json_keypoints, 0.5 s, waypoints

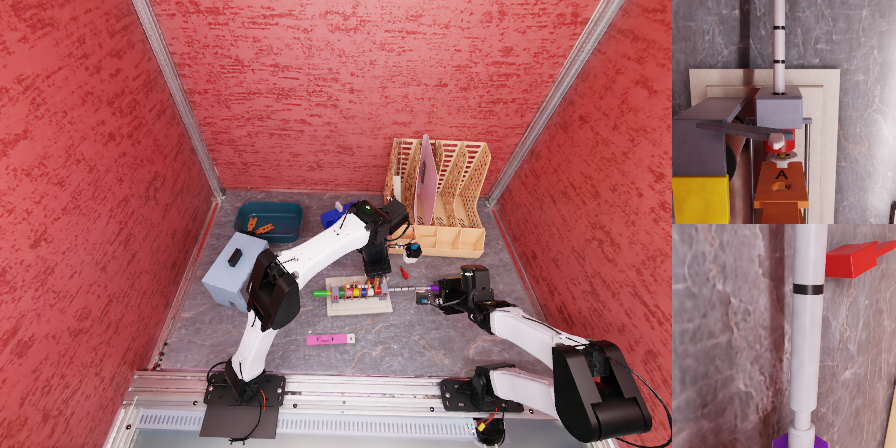R 284 -240 51, 62 24 -75, 76 6 65, 35. L 270 -39 174, 2 -24 -97, -100 -9 0, 15. Camera -135 86 872, 63 0 -77, 2 -100 2
{"right": {"points": [209.5, -268.2, 140.4, 263.4, -241.5, 33.0, 304.8, -238.4, 68.4]}, "left": {"points": [267.6, -9.7, 290.5, 252.3, -40.3, 174.1, 287.4, -37.0, 174.0]}}

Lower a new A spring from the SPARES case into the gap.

{"right": {"points": [212.1, -268.2, 140.3, 267.5, -243.6, 33.3, 307.9, -240.3, 68.5]}, "left": {"points": [267.6, -9.7, 290.5, 259.8, -39.5, 174.1, 279.7, -37.6, 174.0]}}
